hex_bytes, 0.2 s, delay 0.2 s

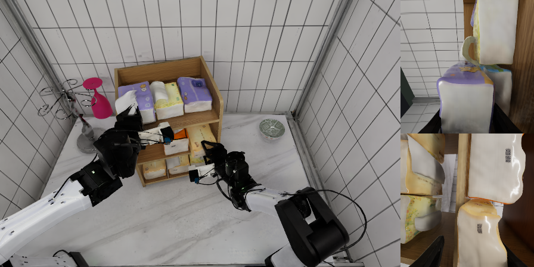R 15 698 508, -55 18 82, -10 -98 16, 66. L -192 493 485, -1 4 100, -1 100 -4, 61. Camera 882, 0 76 64, 100 1 0

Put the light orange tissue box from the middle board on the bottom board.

80589B80B7F18007FFB0E7F07DD7B28258017EA126
